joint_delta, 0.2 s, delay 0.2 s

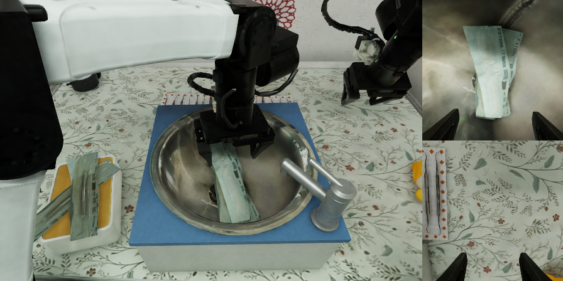R joints 0 105 85 -53 -1 0, 417 -308 120, 33 -1 -94, -1 -100 1, 59. L joints -52 119 107 -78 1 -65, 245 -11 120, 0 0 -100, 22 -97 0, 79. Camera -71 13 486, 70 3 -72, 3 -100 -2

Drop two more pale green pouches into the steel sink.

R500500500500500500501 L517467593373497541501
